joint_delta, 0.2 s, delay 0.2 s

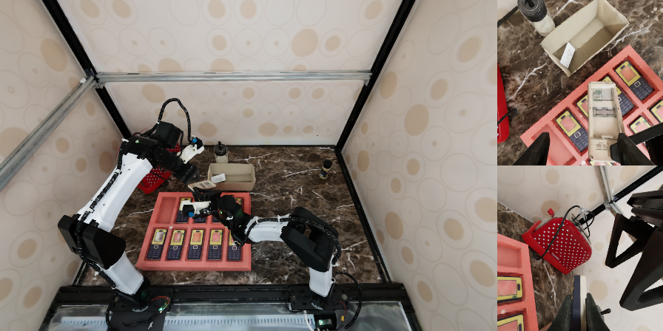R joints 57 106 55 49 8 -57, 310 130 213, 66 76 -3, 43 -34 83, 14. L joints -19 99 106 -72 10 19, 363 148 258, 35 -30 -89, -66 -75 0, 64. Camera -129 -55 885, 64 -1 -77, -1 -100 0

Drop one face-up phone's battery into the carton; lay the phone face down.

R501498498516488199486 L468466467524484453501
